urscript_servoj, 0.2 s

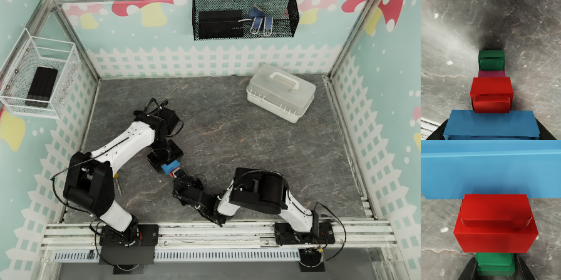R joints 76 126 49 52 34 15, 202 141 12, 72 60 -36, 64 -76 2, 31. L joints -27 92 67 -67 9 -65, 227 165 91, -9 -11 -99, 63 -77 3, 63. Camera -165 4 948, 50 1 -86, -1 -100 -2
servoj([1.3332, 2.2044, 0.8497, 0.9103, 0.5925, 0.2536]) # right
rq_move(170) # right
servoj([-0.4649, 1.6045, 1.1731, -1.1725, 0.1510, -1.1302]) # left
rq_move(81) # left

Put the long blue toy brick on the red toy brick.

servoj([1.3333, 2.2044, 0.8497, 0.9106, 0.5914, 0.2526]) # right
rq_move(255) # right
servoj([-0.4739, 1.6190, 1.1635, -1.1742, 0.1369, -1.1401]) # left
rq_move(196) # left
